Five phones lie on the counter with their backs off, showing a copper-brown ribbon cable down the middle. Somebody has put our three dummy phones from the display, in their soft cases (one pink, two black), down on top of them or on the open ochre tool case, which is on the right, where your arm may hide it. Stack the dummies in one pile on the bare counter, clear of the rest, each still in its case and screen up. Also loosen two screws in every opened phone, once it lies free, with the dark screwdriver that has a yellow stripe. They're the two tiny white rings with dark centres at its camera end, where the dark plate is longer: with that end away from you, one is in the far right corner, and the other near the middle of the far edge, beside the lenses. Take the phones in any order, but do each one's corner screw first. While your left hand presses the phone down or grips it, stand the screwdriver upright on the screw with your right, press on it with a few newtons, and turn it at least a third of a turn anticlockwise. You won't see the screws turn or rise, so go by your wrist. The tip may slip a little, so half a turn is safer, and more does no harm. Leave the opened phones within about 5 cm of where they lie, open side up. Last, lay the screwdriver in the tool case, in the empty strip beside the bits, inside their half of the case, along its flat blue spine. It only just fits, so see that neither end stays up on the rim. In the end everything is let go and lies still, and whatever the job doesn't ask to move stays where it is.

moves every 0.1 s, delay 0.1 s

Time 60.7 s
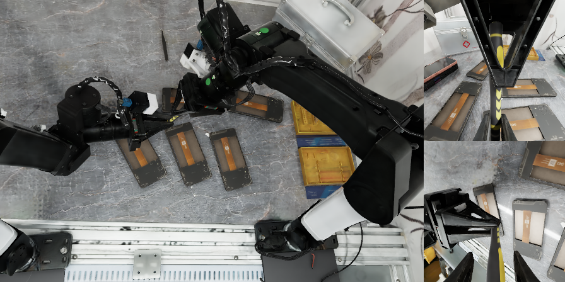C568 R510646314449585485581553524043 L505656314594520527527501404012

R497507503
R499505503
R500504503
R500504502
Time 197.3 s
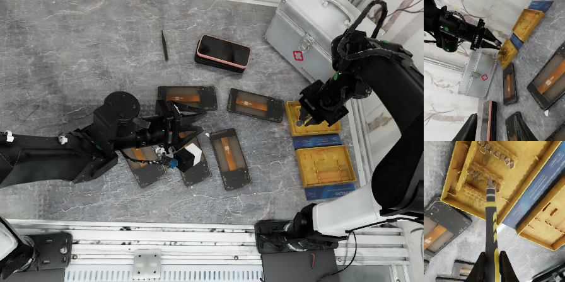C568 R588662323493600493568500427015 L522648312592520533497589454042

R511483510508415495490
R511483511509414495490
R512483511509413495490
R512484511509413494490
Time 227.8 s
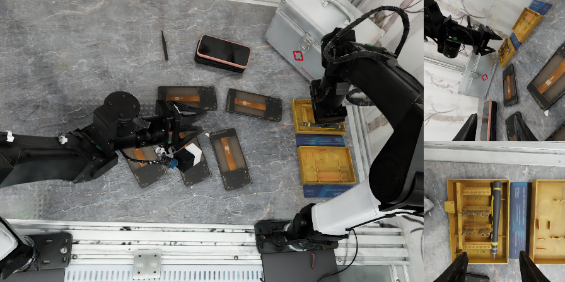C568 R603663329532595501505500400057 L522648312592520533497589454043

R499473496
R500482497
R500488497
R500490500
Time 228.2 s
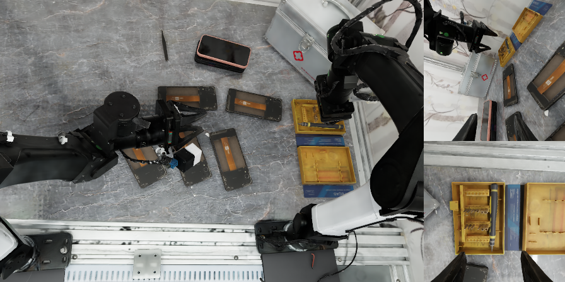C568 R602658328532595500505498400060 L522648312592520533497589454043

R500490501
R500490502
R500490502
R500492503
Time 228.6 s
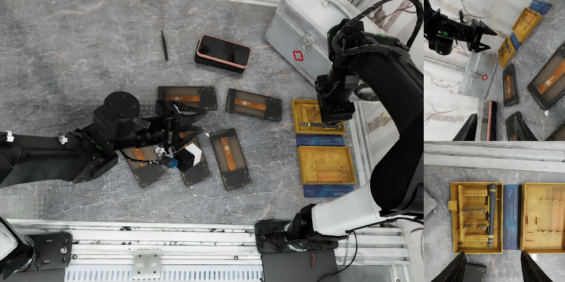C568 R602656328532595500505498400060 L522648312592520533497589454043

R500496502
hold
hold
hold
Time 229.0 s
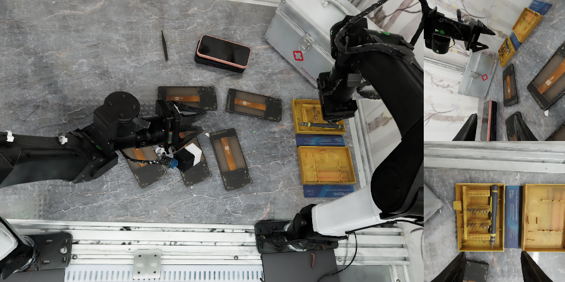C568 R602655328532595501505500400060 L522648312592520533497589454043

hold
hold
hold
hold
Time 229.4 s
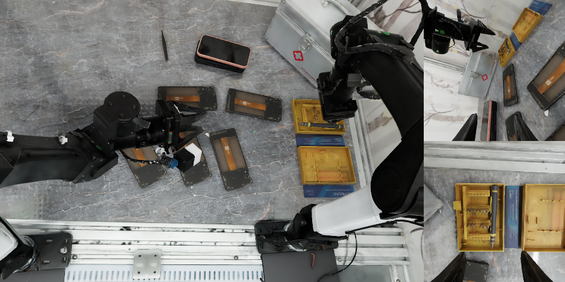C568 R602655328532595501505500400060 L522648312592520533497589454043

hold
hold
hold
hold
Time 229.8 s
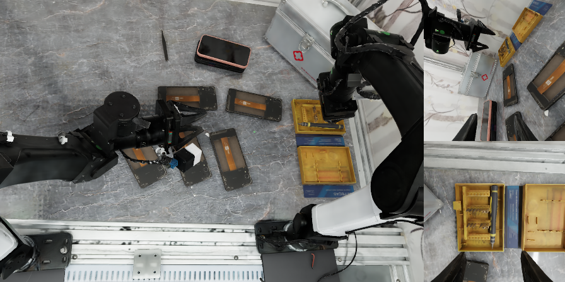C568 R602655328532595501505500400060 L522648312592520533497589454043

hold
hold
hold
hold
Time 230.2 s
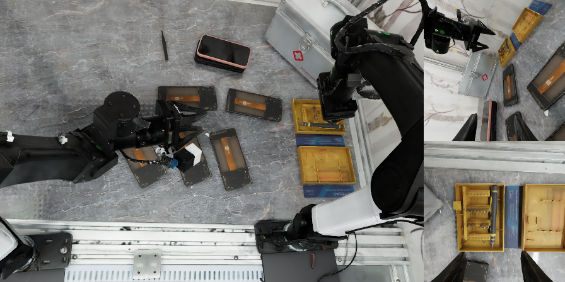C568 R602655328532595501505500400060 L522648312592520533497589454043

done
